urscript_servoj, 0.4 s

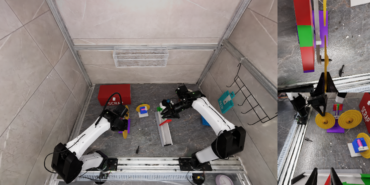R joints 18 88 81 -74 -50 -71, 240 -95 241, -14 76 -63, 99 9 -11, 24. L joints -32 71 57 -63 2 -31, 198 170 139, 15 -16 -98, -3 -99 16, 3. Camera -116 60 901, 64 0 -77, 0 -100 0
servoj([0.3137, 1.5364, 1.4144, -1.2903, -0.8721, -1.2370]) # right
rq_move(191) # right
servoj([-0.5506, 1.2401, 0.9928, -1.1076, 0.0436, -0.5455]) # left
rq_move(247) # left

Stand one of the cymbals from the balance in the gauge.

rq_move(190) # right
servoj([-0.5743, 1.2376, 1.0065, -1.0842, 0.1022, -0.5721]) # left
rq_move(255) # left
